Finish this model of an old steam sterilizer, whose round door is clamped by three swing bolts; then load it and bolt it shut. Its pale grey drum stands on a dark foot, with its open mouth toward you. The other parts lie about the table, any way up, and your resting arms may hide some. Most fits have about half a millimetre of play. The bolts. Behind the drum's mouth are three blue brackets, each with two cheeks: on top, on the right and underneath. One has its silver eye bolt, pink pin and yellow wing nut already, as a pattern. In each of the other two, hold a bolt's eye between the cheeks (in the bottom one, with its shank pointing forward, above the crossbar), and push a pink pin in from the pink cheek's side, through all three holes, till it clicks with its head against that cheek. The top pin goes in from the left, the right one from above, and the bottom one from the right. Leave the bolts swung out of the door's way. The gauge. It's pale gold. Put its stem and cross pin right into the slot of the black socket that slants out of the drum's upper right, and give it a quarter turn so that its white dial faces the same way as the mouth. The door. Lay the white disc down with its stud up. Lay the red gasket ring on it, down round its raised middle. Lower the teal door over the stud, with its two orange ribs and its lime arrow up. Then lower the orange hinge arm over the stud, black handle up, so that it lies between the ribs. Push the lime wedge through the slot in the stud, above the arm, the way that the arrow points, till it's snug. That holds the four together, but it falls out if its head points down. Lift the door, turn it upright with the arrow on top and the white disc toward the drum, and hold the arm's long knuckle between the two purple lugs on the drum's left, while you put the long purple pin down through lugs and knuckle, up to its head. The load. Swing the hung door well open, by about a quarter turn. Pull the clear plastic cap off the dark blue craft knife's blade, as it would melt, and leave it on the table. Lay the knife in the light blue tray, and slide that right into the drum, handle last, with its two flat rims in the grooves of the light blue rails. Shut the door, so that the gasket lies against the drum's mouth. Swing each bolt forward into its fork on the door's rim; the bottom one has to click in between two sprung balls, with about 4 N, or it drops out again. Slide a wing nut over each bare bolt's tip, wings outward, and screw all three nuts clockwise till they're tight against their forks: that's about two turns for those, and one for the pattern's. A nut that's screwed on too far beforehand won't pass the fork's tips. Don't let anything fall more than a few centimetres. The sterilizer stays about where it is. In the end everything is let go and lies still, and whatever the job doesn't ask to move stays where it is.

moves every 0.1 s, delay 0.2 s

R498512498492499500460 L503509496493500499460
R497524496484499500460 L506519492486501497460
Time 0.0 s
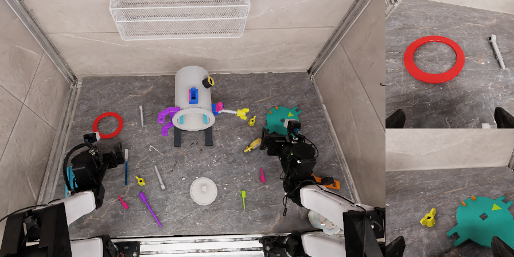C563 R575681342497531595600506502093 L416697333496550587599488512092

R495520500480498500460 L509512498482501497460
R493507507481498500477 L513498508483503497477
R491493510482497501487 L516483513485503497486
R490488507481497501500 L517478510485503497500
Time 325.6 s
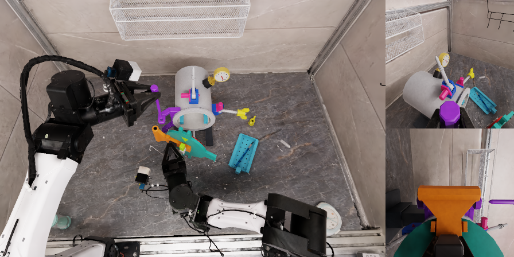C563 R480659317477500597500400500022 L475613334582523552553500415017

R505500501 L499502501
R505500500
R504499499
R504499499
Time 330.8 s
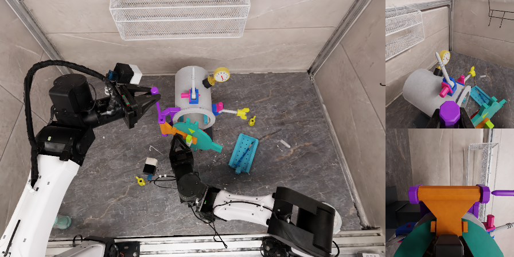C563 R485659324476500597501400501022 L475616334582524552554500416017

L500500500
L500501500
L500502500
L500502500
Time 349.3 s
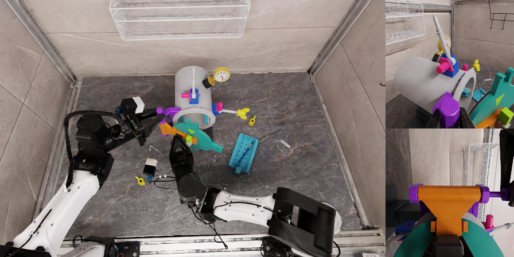C563 R485659324477501597500400500022 L475638334583507555555501417017

L501517501
L500516501
L500516501
L501515501
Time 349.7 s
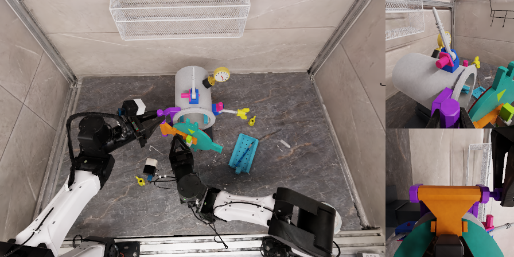C563 R485659324477501597500400500022 L475640334583508555555500417017

L500514501
L500514501
L500514501
L501514501
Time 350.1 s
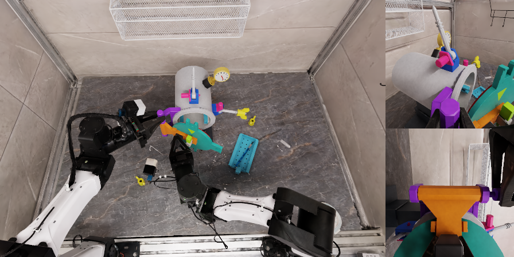C563 R485659324477501597500400500022 L475641334583508555555501417017

L500513501
L500513501497501501500
L500513501496501501500
L500513501496500501500
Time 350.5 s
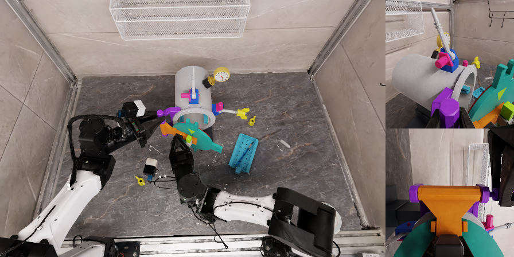C563 R485659324477501597500400500022 L475641334584506555554502416017

L500513500495500501500
L500513501495499501500
L500513501495499501500
L500512501495499501500
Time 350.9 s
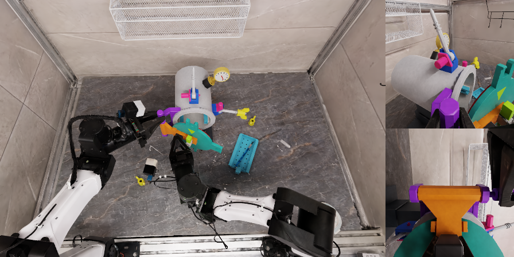C563 R485659324477501597500400500022 L475641334584505554554503416017

L500512501495499501500
L500512501495499501500
L500512501495499501500
L500512501495499501500
L500514501494499501500
R499500500500500501490 L500515501494500501500
R499500500499500502490 L500517501493500501500
R499500500 L500518501493500501500
R499501500 L500518501493500501500
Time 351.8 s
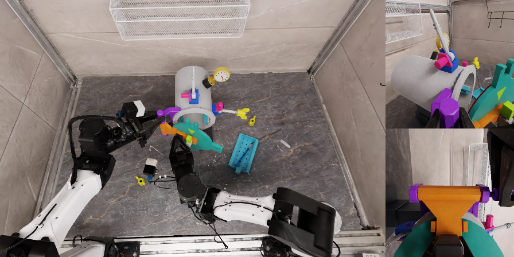C563 R485659324477501597500400500022 L475641334584505554554503416017

R499501501500500503490 L500518501493499501500
R499501501501500502490 L500518501492499502500
L500518501492499502500
L500518501492499502500
